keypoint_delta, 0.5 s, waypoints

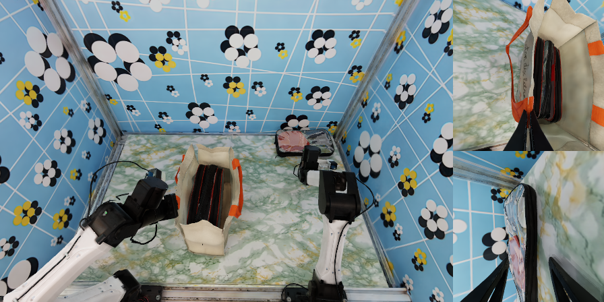R 393 877 675, 36 49 79, -3 85 -52, 61. L -169 672 331, 29 76 58, 93 -37 2, 3. Camera 914, 0 78 63, 100 1 0

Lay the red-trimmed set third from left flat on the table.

R545422444413490520439501522 L500500500496501500504498501
